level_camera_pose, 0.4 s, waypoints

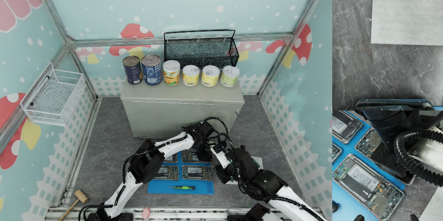R 202 753 293, -37 75 55, 83 0 55, 40. L 204 881 398, 50 87 -2, -4 0 -100, 57. Camera 908, -2 78 62, 100 3 0
R550688323463575555583500555040 L551720350550587498496500400057

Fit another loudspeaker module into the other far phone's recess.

R550688323463575555584500555040 L550721350547588499497500400053
